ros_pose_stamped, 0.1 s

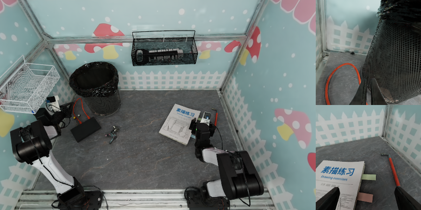R 372 -328 118, 90 -30 -31, -32 -95 -2, 82. L 487 461 145, 95 -28 -13, -22 -92 33, 9. Camera -115 -62 882, 63 -1 -78, -1 -100 0
right_pose: {position: {x: 0.3717, y: -0.3279, z: 0.1181}, orientation: {x: 0.799, y: -0.136, z: 0.579, w: 0.088}}
right_gripper: {position: 0.0824}
left_pose: {position: {x: 0.4874, y: 0.4608, z: 0.1447}, orientation: {x: 0.753, y: 0.019, z: 0.626, w: 0.203}}
left_gripper: {position: 0.0088}

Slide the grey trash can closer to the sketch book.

right_pose: {position: {x: 0.3737, y: -0.3321, z: 0.1219}, orientation: {x: 0.801, y: -0.204, z: 0.556, w: 0.088}}
right_gripper: {position: 0.0817}
left_pose: {position: {x: 0.5225, y: 0.4550, z: 0.1419}, orientation: {x: 0.758, y: 0.020, z: 0.613, w: 0.221}}
left_gripper: {position: 0.0077}
